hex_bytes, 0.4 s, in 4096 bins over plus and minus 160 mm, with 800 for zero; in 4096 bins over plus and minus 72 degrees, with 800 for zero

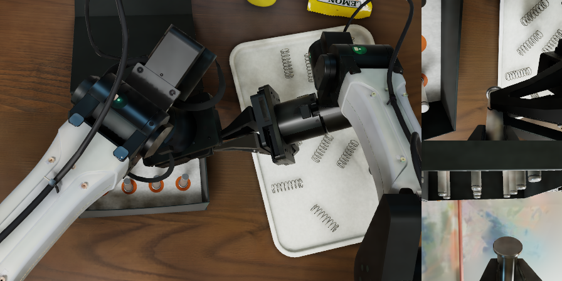R 91 730 180, -87 45 -19, 20 -2 -98, 10. L 68 705 176, 49 87 8, 85 -49 18, 10. Camera 872, 10 96 24, 99 -11 0

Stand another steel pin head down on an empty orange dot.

80E80977A7FF8097FEAB97F880C8007F6807807FFF
